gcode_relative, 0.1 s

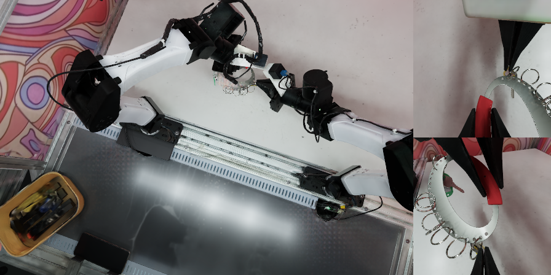R 216 18 98, 24 87 -44, 96 -28 -3, 2. L 243 89 141, 27 -54 -80, -95 -3 -30, 18. Camera -113 76 882, 15 5 -99, 33 -95 0

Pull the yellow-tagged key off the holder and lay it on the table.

T1 G91 G1 X-1.5 Y-2.4 Z3.6 A1.3 B-0.5 C0.4 S0.0
T2 G91 G1 X-2.3 Y6.2 Z-1.9 A-1.4 B0.8 C3.5 S0.0
